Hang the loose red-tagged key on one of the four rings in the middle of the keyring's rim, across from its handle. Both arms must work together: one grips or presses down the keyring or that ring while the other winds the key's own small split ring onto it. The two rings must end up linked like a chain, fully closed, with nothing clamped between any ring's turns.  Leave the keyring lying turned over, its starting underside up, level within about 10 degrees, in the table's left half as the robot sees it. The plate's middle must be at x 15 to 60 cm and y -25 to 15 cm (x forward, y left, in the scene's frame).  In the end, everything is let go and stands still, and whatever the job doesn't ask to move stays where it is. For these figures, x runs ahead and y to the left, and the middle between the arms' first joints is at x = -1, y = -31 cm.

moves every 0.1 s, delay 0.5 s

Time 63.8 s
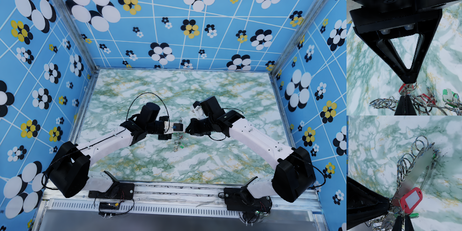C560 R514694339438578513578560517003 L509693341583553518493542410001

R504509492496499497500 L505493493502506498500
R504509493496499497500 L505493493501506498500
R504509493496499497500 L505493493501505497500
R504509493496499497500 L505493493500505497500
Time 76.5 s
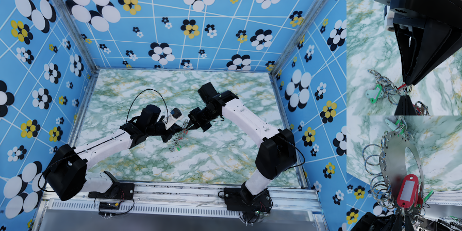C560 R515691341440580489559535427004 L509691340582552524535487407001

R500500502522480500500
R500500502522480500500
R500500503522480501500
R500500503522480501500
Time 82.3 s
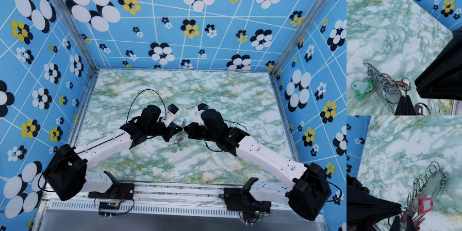C560 R513688340438564546577561518007 L509691341581553526549464421001

R501503501
R501503500
R500503499
R500503499
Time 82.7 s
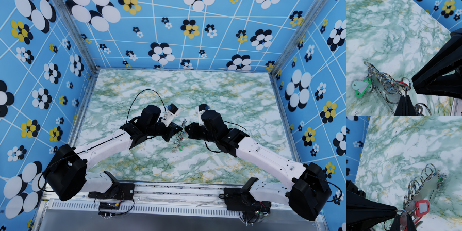C560 R514691341441564548578560516007 L509691341581553526550463421001

R500502499
R500502500
R500502500
R500502500
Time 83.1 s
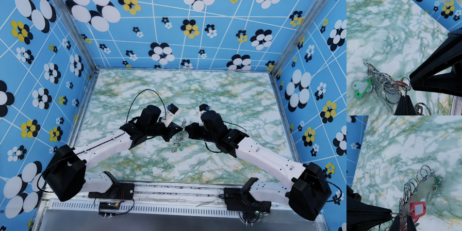C560 R514691341442564549579559516007 L509691341581553526550463421001

R500502500
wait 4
R501499499493503501500
R502498499486507501500
R502496500481511501500
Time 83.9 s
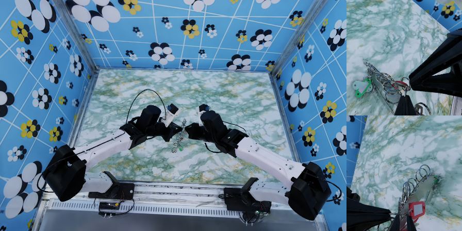C560 R514691341442565549579559515007 L509691341581553526550463421001

R501492500479513502500
R502494500477514501500
R505498499475515501500
R505500498474515500500
R506500497474515500500
R505500497474515500500
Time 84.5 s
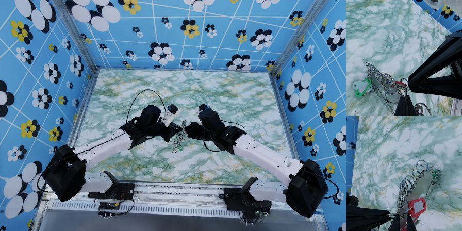C560 R513691341444570544579561502007 L509691341581553526550463421001

R505500496474515500500
R505501495474515500500
R505501495474514500500
R505500494480511500500
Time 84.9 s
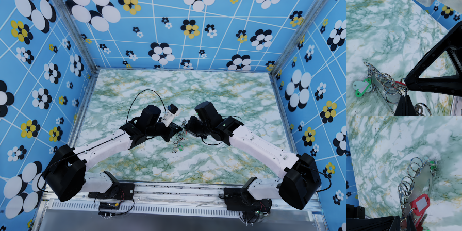C560 R513691342448578535576560477007 L509691341581553526550463421001

R505500493486507500500
R505499493492503500500
R504498495495502500500
R504497497496501500500
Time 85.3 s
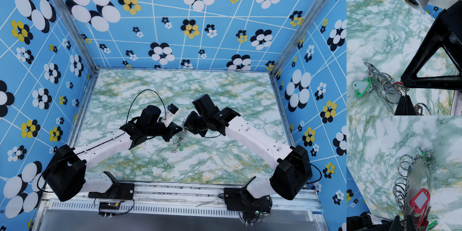C560 R513691344451584522569553451007 L509691341581553527550463422001

R504497498497501500500
R503497499
R501497500
R500498499
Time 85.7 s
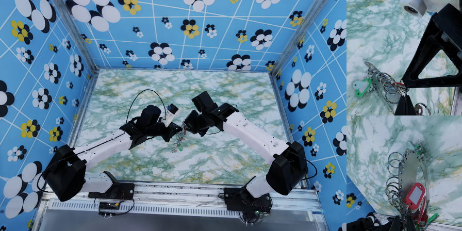C560 R513692342451585518567550445007 L509691341581553527550463422001

hold
hold
hold
hold
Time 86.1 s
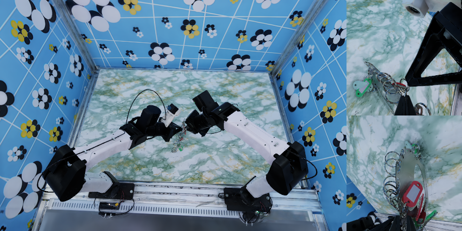C560 R514691342451586516567548444007 L509691341581553527550463422001

R500500501496498502505
R500501502491495505505
R500502502487493507500
R499504499485490508500
R497504494484489509500
R496503492484488510500
